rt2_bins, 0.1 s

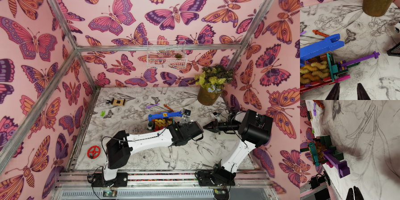R 304 -316 47, 21 83 -52, -12 -50 -86, 0. L 250 -127 187, 72 -27 -64, -35 -94 0, 28. Camera -120 61 885, 63 1 -78, -1 -100 -2

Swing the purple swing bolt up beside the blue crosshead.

0 129 132 122 129 128 126 255 128 128 128 128 128 128 183
